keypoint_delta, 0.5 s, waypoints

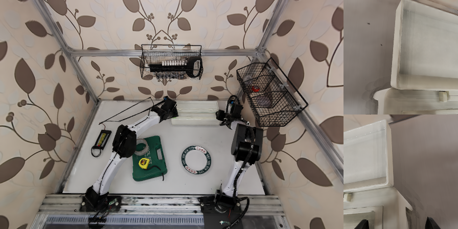R 327 804 643, -15 60 78, 94 33 -8, 47. L 0 806 660, 28 72 63, 93 -37 2, 48. Camera 881, -1 78 62, 100 1 0

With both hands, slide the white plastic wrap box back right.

R481471484521484520537457525 L495469482505485511496486519
